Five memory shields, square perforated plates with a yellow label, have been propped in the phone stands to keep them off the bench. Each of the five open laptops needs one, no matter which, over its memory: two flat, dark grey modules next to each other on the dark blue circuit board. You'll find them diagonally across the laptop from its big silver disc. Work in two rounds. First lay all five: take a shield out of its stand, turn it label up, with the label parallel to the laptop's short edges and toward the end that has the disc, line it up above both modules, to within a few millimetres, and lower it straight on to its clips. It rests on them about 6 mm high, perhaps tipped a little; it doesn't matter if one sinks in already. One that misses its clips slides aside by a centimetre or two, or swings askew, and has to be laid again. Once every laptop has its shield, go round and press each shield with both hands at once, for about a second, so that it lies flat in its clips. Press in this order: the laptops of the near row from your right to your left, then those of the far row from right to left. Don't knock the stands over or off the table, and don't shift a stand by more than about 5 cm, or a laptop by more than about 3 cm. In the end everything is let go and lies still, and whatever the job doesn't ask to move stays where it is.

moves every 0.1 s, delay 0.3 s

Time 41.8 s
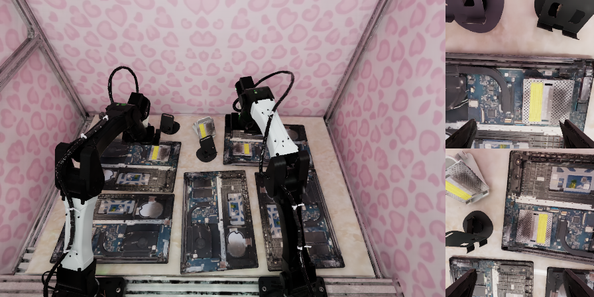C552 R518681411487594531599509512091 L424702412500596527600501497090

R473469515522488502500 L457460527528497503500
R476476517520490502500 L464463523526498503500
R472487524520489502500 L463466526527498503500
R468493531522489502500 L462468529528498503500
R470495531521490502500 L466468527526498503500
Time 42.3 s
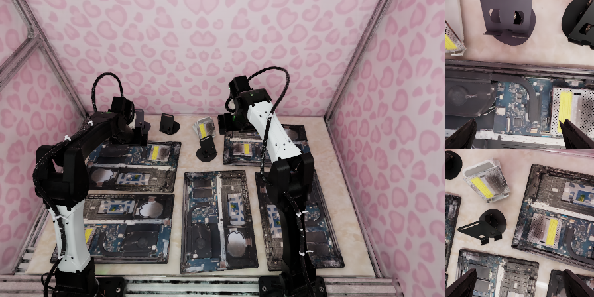C552 R509675408481589541596507528091 L409702413497590543600503502090

R469498534520491503500 L465468529526498503500
R469499538521492504500 L468467532527499503500
R468506542520492504500 L467469532528499503500
R474511533515494502500 L476467527524500502500
R475518532512494502500 L478470527522500502500
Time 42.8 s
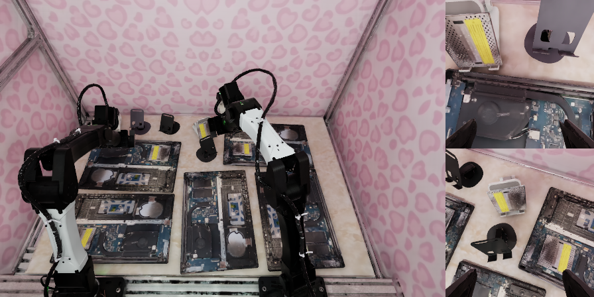C552 R500678414475582551592503540091 L396705418493582556600504507090

R477521530510495501500 L481474528520501502500
R479521531509496501500 L481480526519501502500
R480520528508496501500 L481488522516500502500
R481511526509497502500 L483492518513500502500
R483500524510497503500 L488489516511501502500
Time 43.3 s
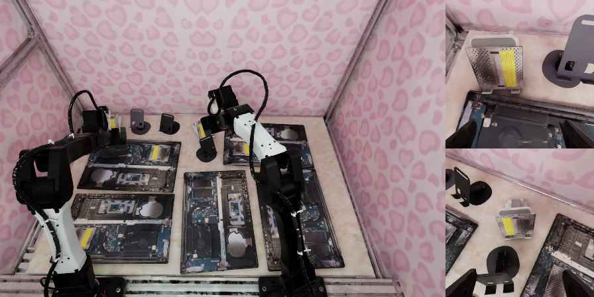C552 R493684423469575558588499547091 L386702426490569572599504510090

R484494524510498504500 L491485516511501502500
R485494523509498503500 L491484515511501502500
R486498521508499503500 L491485514510501502500
R487502519507499502500 L491487512509500502500
R488504518507499502500 L491488512509500502500
